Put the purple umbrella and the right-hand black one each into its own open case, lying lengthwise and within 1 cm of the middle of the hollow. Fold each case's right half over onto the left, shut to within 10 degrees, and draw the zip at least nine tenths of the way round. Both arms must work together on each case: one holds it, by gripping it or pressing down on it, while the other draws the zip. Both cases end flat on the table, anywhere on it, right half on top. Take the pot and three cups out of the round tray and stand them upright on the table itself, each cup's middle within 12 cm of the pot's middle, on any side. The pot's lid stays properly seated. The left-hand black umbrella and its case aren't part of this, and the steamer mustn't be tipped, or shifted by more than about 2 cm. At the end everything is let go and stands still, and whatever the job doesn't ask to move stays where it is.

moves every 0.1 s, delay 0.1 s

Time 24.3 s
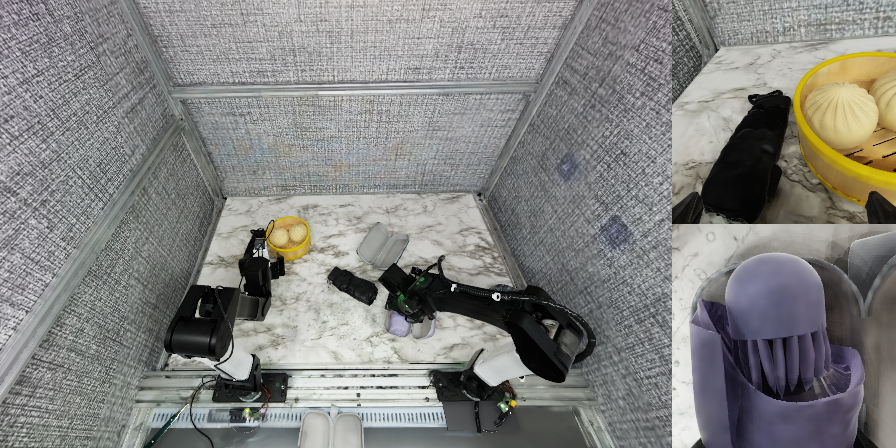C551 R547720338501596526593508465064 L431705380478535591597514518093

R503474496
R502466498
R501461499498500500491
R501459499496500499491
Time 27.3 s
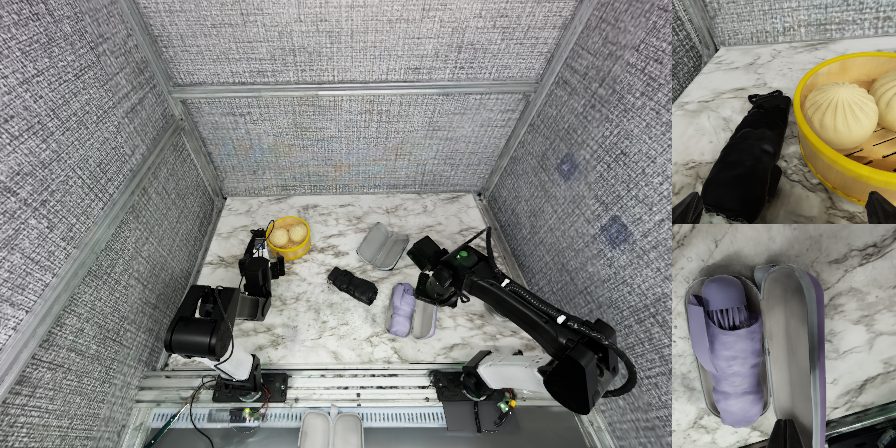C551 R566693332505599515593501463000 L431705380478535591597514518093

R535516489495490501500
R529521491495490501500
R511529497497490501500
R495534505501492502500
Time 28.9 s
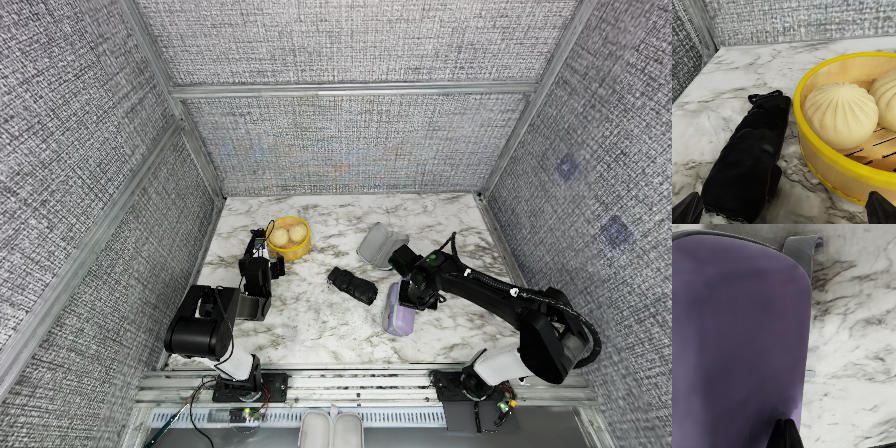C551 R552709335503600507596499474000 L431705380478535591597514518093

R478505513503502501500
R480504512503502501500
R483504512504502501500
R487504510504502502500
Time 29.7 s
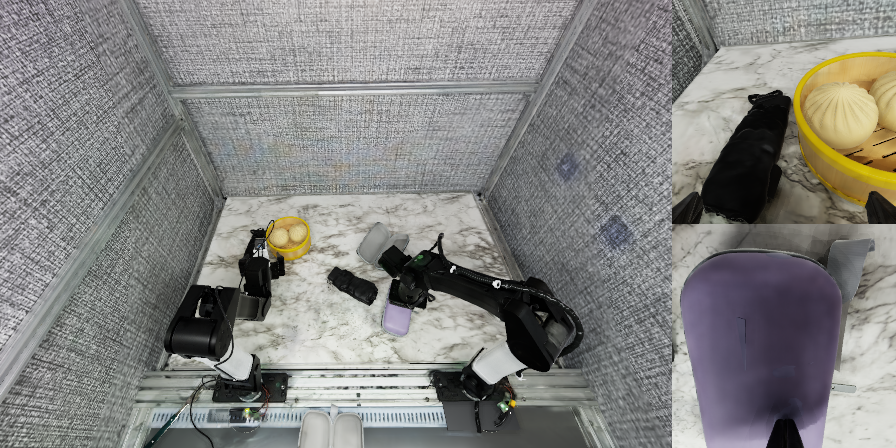C551 R547712337503600507596500472000 L431705380478535591597514518093

R493506505
R494505504
R495505503
R495505503
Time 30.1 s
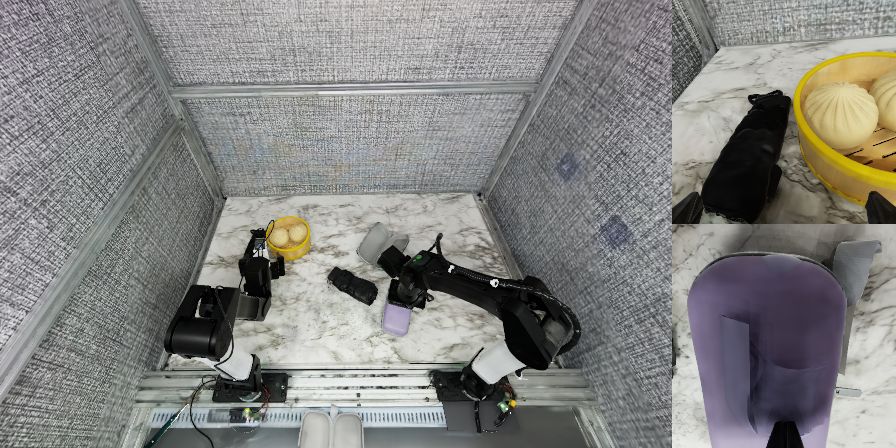C551 R547713337502600508596500472000 L431705380478535591597514518093

R495505503
R496504503
R496503503
R496502502
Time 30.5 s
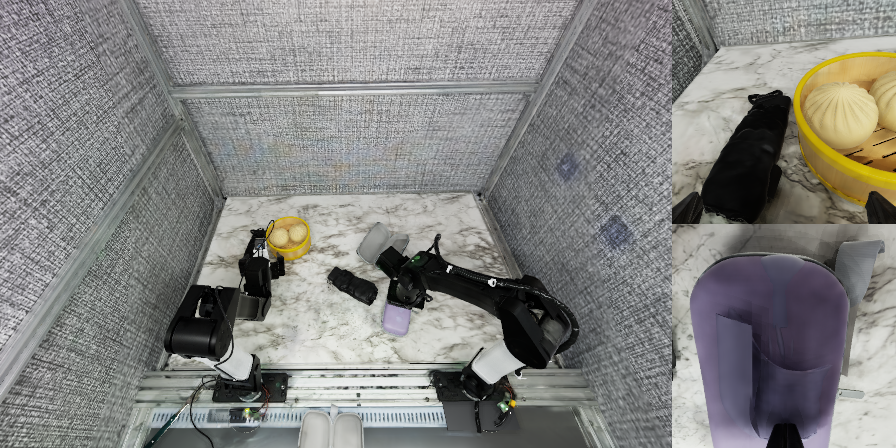C551 R546713338504600508596499472000 L431705380478535591597514518093

R497502502
R497502502
R497502502
R497502502
R497502502
R497502502
R497502502
R497502502
R491482505501498501514
R485463509501496501506
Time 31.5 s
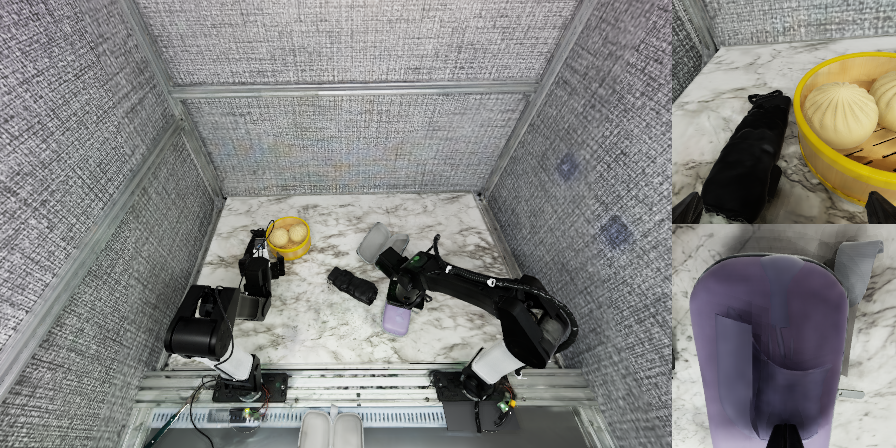C551 R546713338504600509596498472002 L431705380478535591597514518093

R479459512502489502508
R482463509501483501500
R489477502499478498514
R491486500498475497509
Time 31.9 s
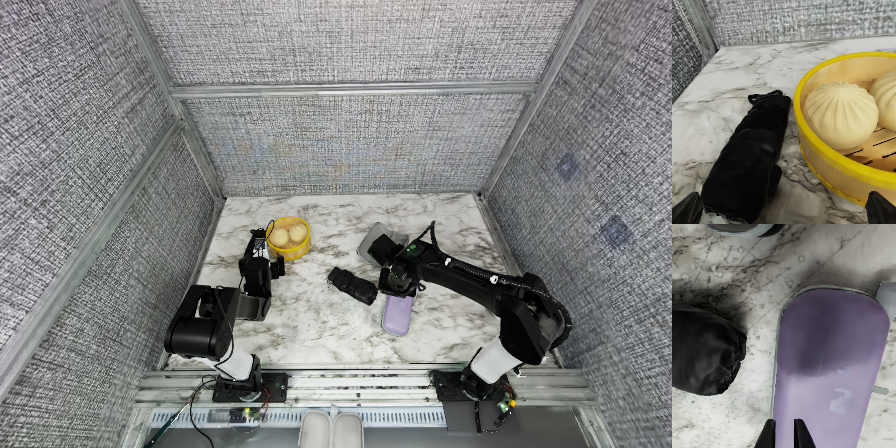C551 R537703344498599514598504483015 L431705380478535591597514518093

R489489501499473498513
R487488503500473499509
R485489505501472500514
R484489506501472501510
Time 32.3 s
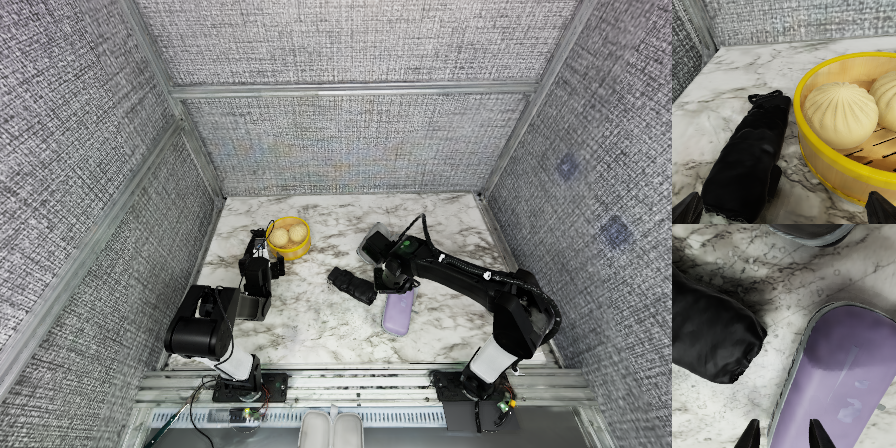C551 R533702346497599514600502506032 L431705380478535591597514518093

R483490506502472501514
R482489507502471502509
R480489508502471502513
R480489509503471503509
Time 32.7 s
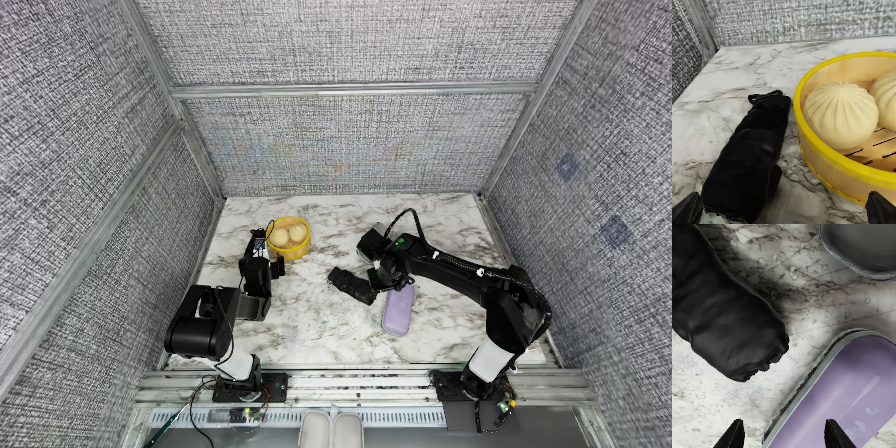C551 R529702348495599514595501531050 L431705380478535591597514518093

R480489509503471503514
R480489508503471503510
R478489508503471503514
R478489508503471503509
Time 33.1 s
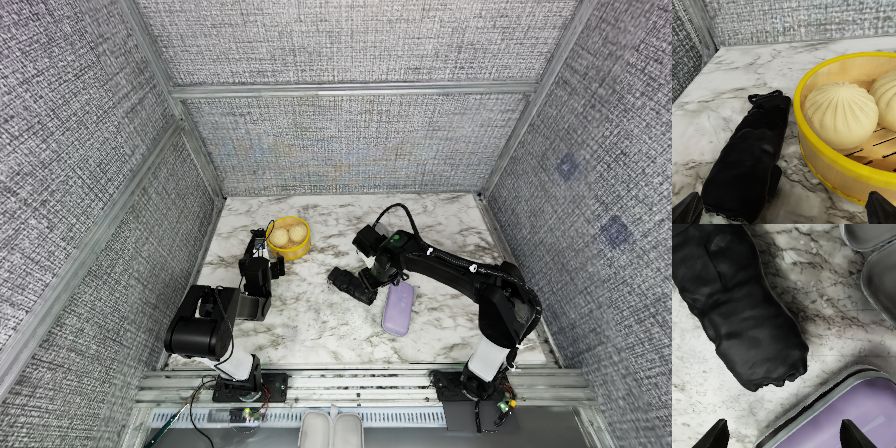C551 R524701351490598515585500553068 L431705380478535591597514518093

R478490508502471503513
R479490508502471504509
R478493509502471504514
R478496508502471504510
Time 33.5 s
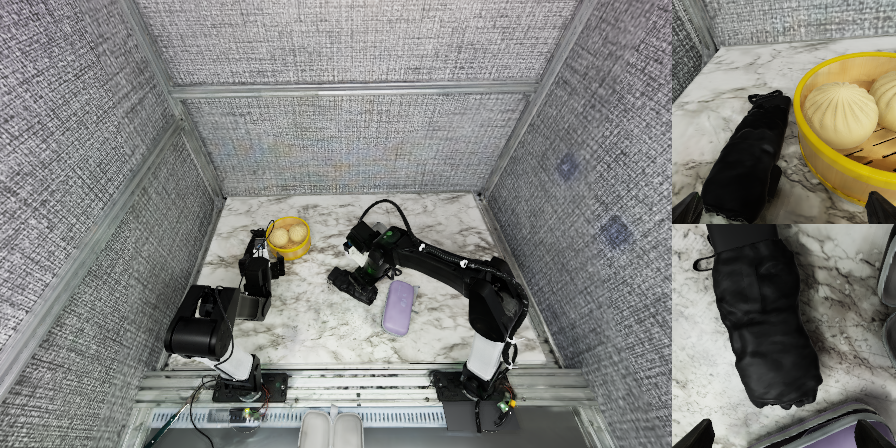C551 R518702354486598514569500573085 L431705380478535591597514518093

R483495506502478504505
R487498505502485503500
R490499503501490503500
R491502503501493503500
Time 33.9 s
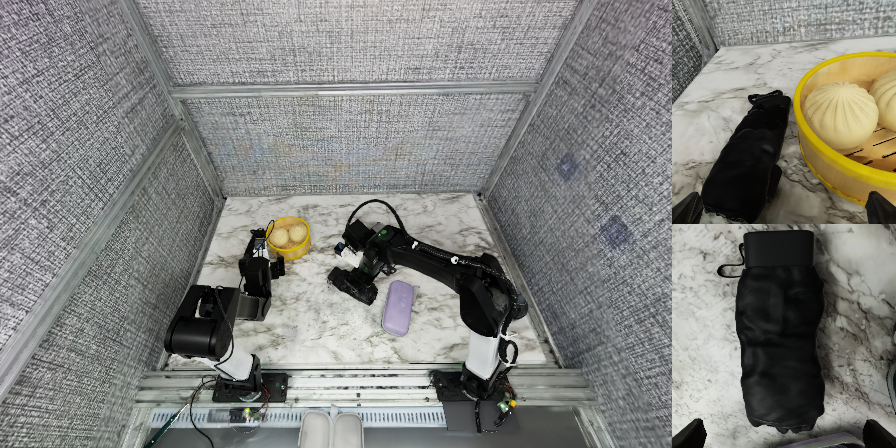C551 R515704355484598513556499583090 L431705380478535591597514518093

R491502502500494503500
R492502501500495503500
R493503499499495503500
R494504499499495503500
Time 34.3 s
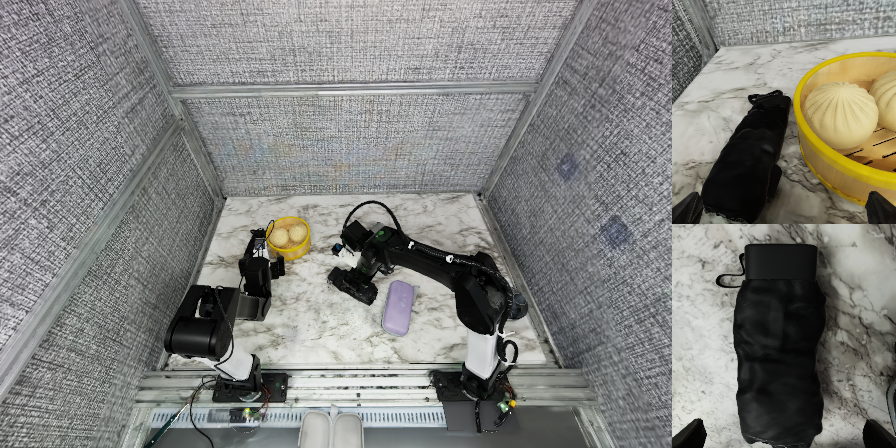C551 R513706357482597514554498584090 L431705380478535591597514518093

R495506498499496502500
R497504497498496502500
R497501496498497502500
R498498496498497502500
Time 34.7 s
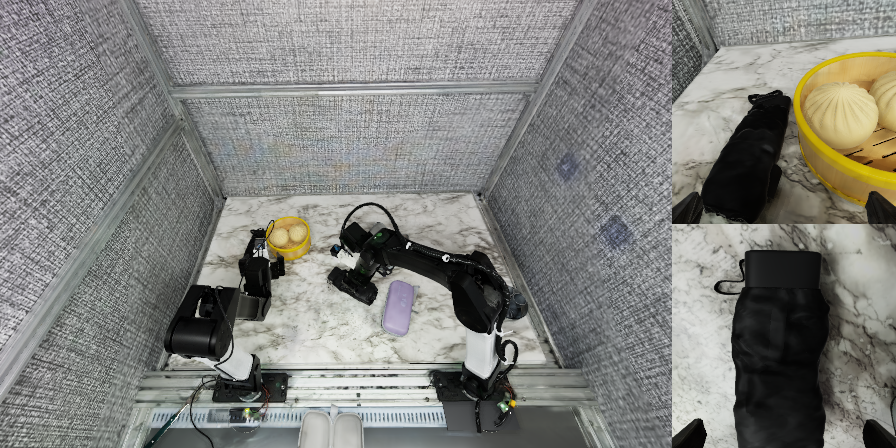C551 R512708358481597514553498585090 L431705380478535591597514518093

R499498496498497501500
R499498495498497501500
R499498495498497501500
R500498496498497501500
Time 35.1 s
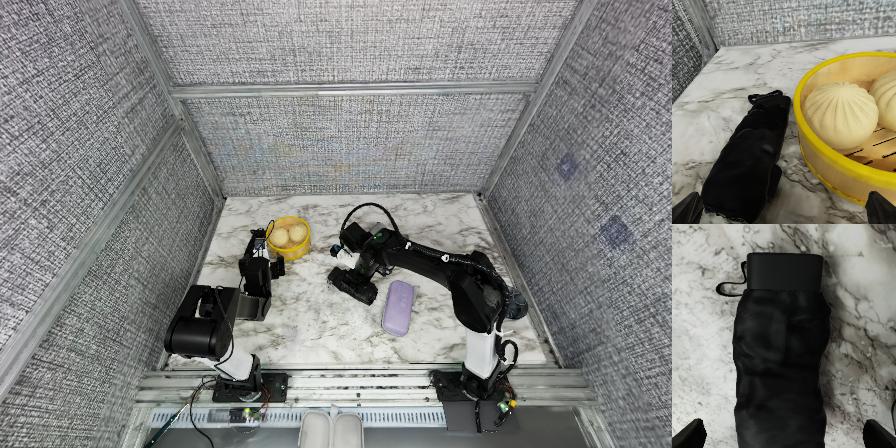C551 R512708357481597513552499585090 L431705380478535591597514518093

R500498497
R501498498
R502498499
R502498500
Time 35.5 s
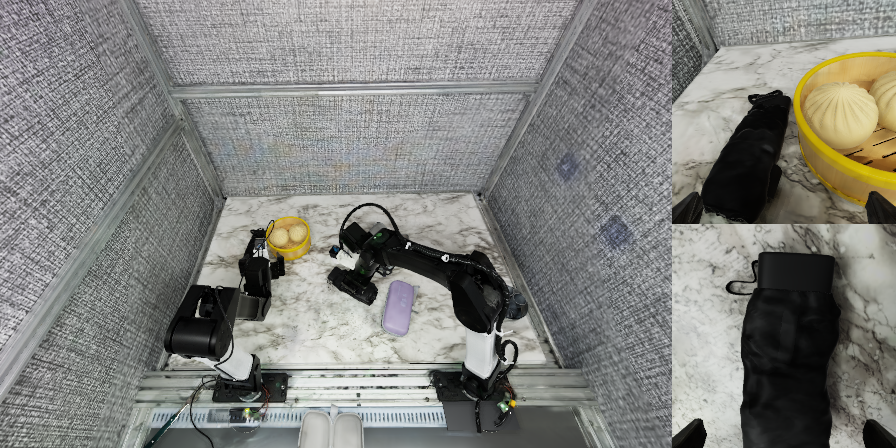C551 R511708356480597511550501586090 L431705380478535591597514518093

R501498501
R501497501
R500497501
R500497501
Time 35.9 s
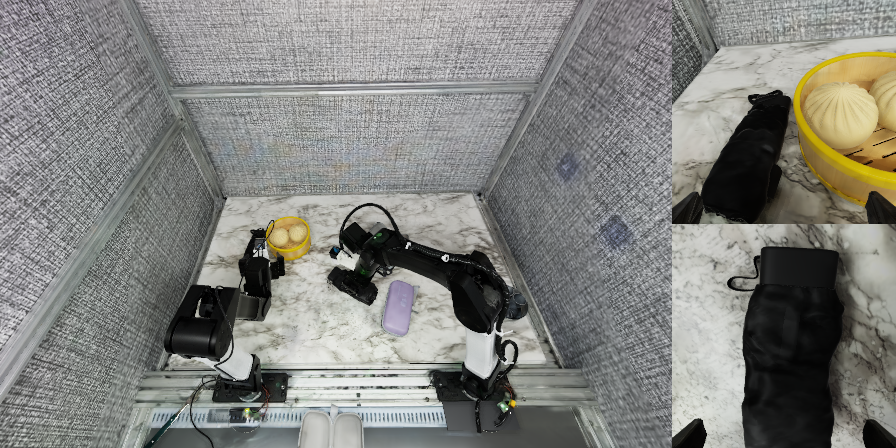C551 R512708356480597510550501586090 L431705380478535591597514518093

R499497501
R499497502
R499509504501502501500
R498520505501504501500
R498520505501504501500
R497526504500503500500
R495527506
R495529505
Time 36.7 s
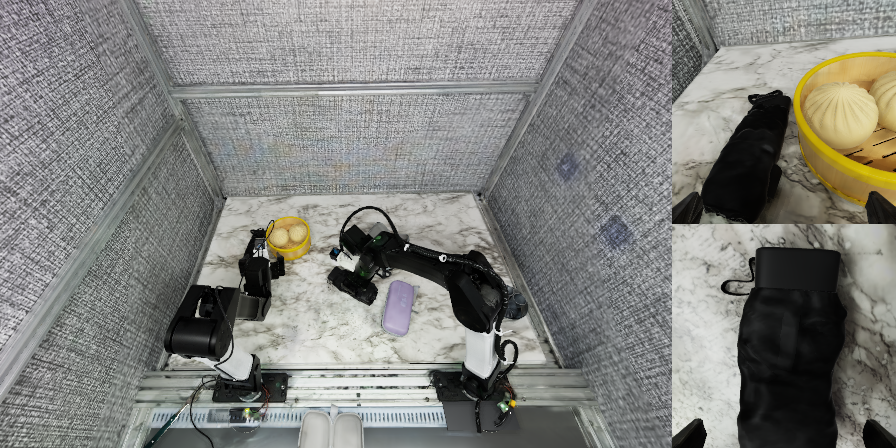C551 R511712357479597512551501586090 L431705380478535591597514518093

R497524503
R498521503
R498518503
R498520503
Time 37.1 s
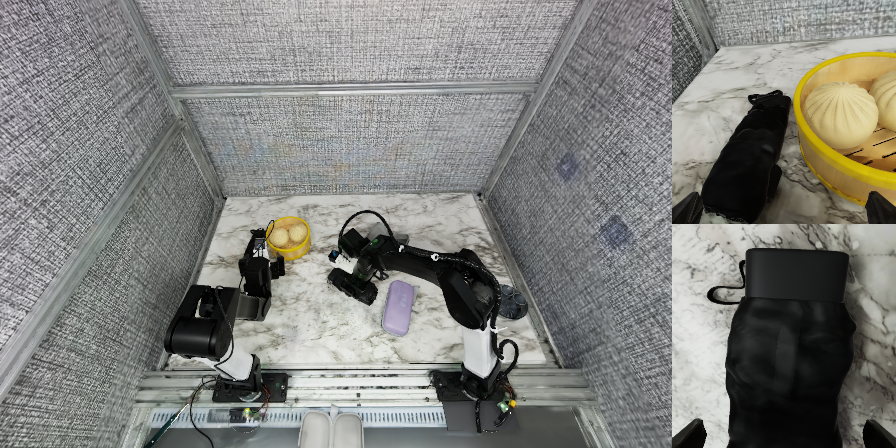C551 R510716358479597512551501586090 L431705380478535591597514518093

R499521502
R499521502
R500520501
R500519501
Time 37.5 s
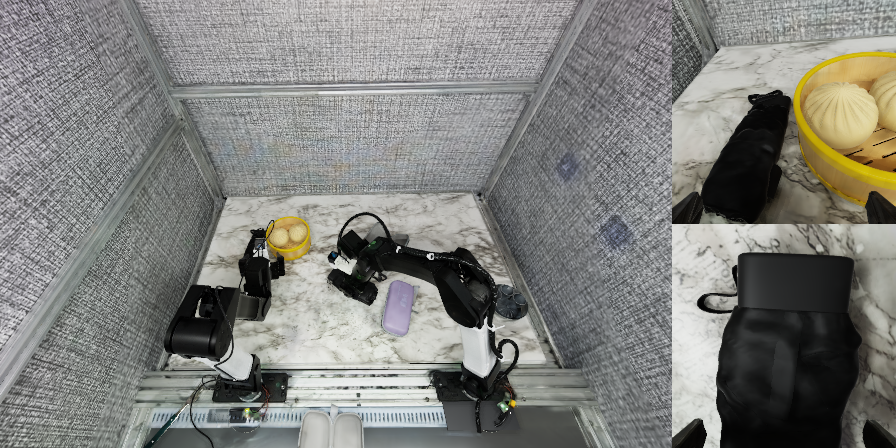C551 R509720359479597512552501586090 L431705380478535591597514518093

R501516500
R501514500
R501512500
R502512500
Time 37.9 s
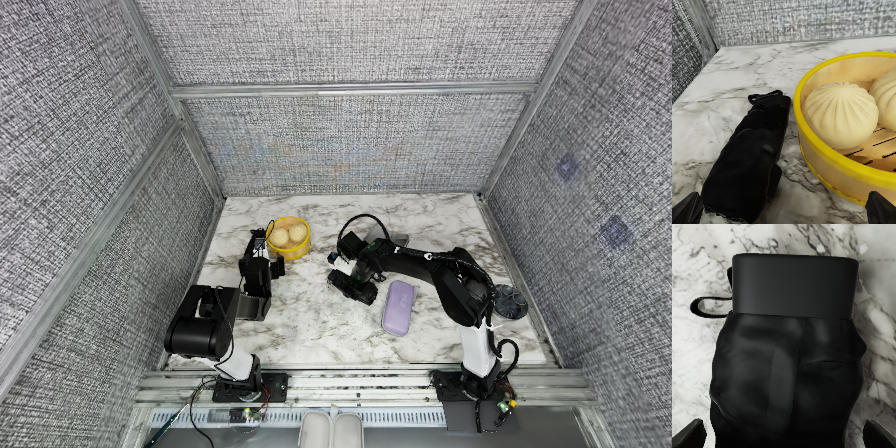C551 R509721359479597512552501586090 L431705380478535591597514518093

R502512499
R502512499
R502511499
R501506500
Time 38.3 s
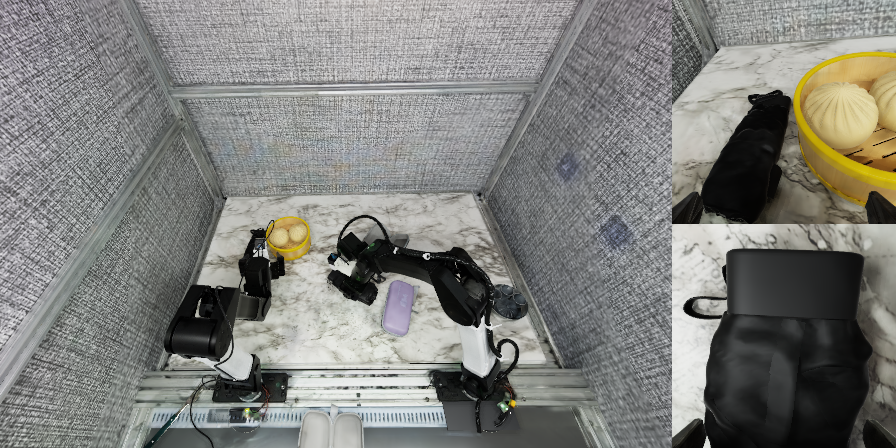C551 R509723359480597511553501585090 L431705380478535591597514518093

R500502501
hold
hold
hold
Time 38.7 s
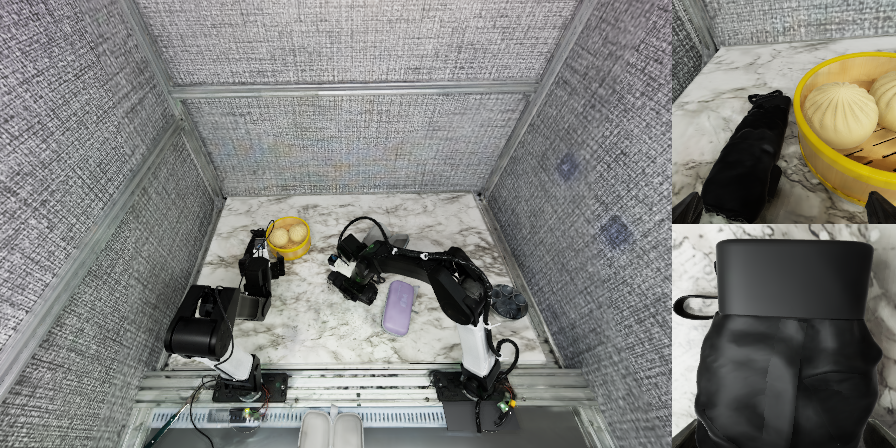C551 R509724359479597511553501585090 L431705380478535591597514518093

hold
R501499500500500499491
R501499500500500499491
R501499499500500500482
R500499499500500500482
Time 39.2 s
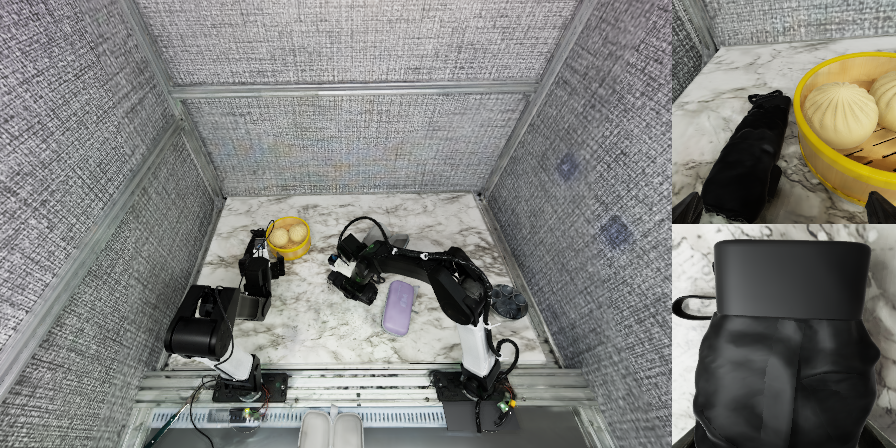C551 R509724359480597512553501585076 L431705380478535591597514518093

R500499499500500500482
R500499499500500500482
R500499499500500500482
R500499499500500500482
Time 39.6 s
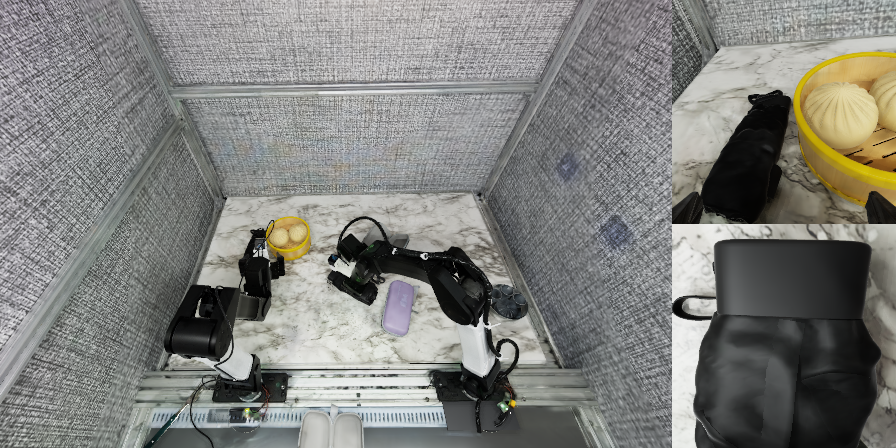C551 R509724359480597512553501585052 L431705380478535591597514518093

R500499499500500500482
R500499499500500500491
R500499499500500500491
R500478499500500500491
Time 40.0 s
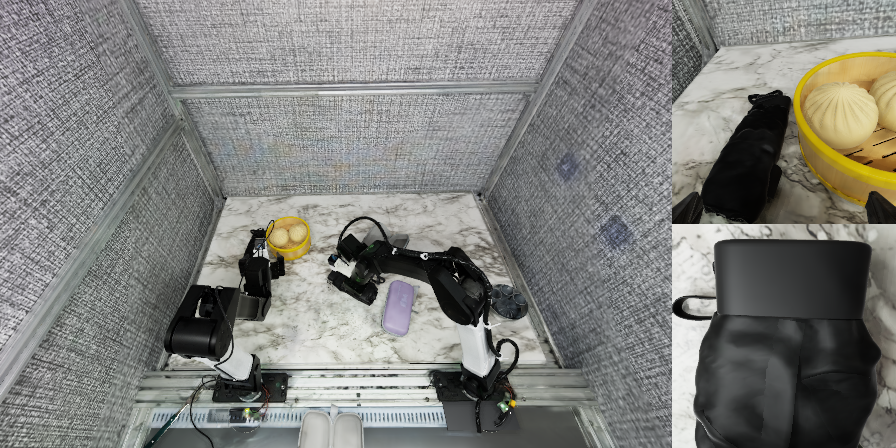C551 R509724359480597512553501585051 L431705380478535591597514518093

R500456499
R501438504501504501490
R500424511503508503490
R502431518504514504490
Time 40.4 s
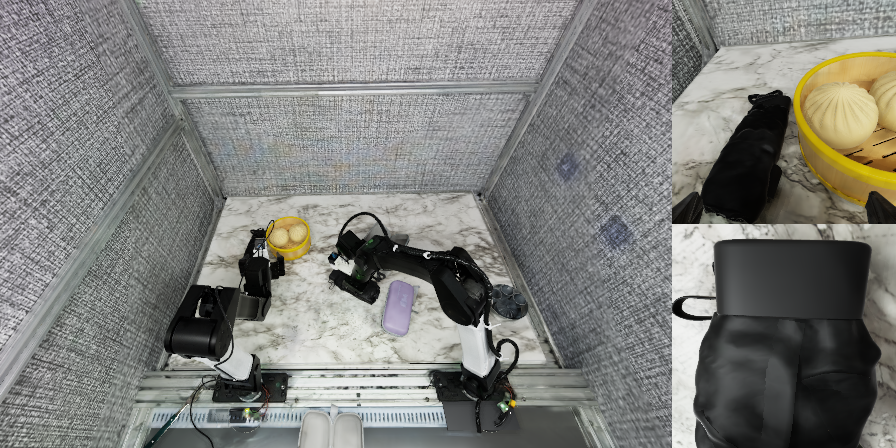C551 R510715358483598509555501583051 L431705380478535591597514518093

R508447521504520504490
R513468521502524502490
R517479523501526502490
R515481527503527503490
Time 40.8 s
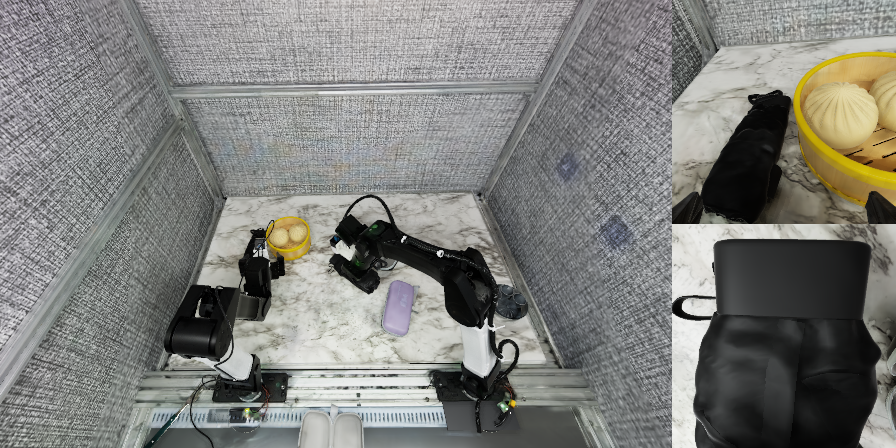C551 R512705362485598513570501572051 L431705380478535591597514518093

R511483530504527504490
R510486531504527503490
R509488532504527503490
R509491532504527503490
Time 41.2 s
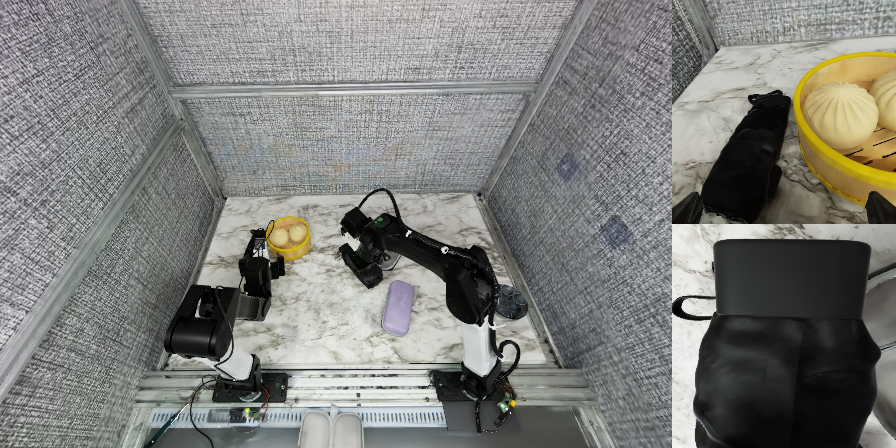C551 R515702369487598518585502552051 L431705380478535591597514518093

R511493531504527502490
R511492531504528502490
R511491532504528502490
R512491532504528503490
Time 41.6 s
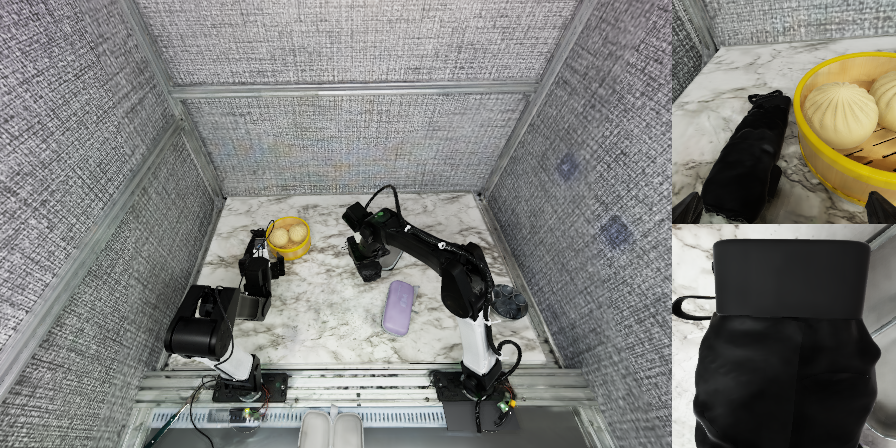C551 R518703375492597521596502529051 L431705380478535591597514518093

R513491532504528502490
R514492531504528502490
R514492531504528501490
R515492530504528501490
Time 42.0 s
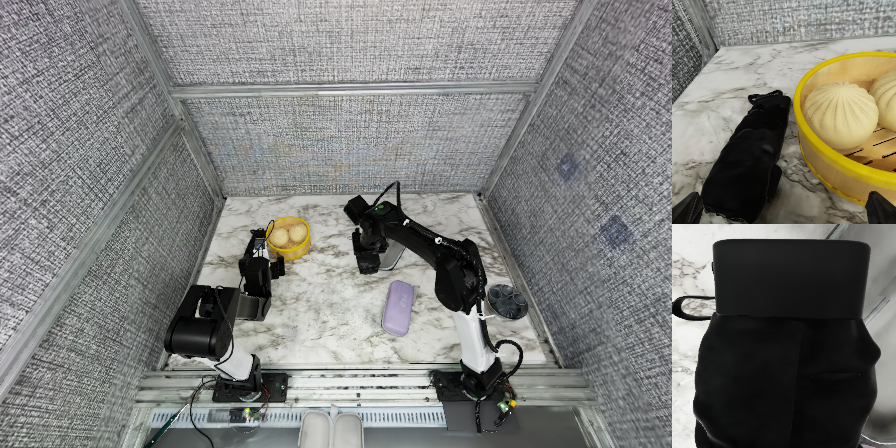C551 R521703382496597523600503504051 L431705380478535591597514518093

R515492530504528501490
R517492529504528501490
R517493528504528500490
R518493528504527500490
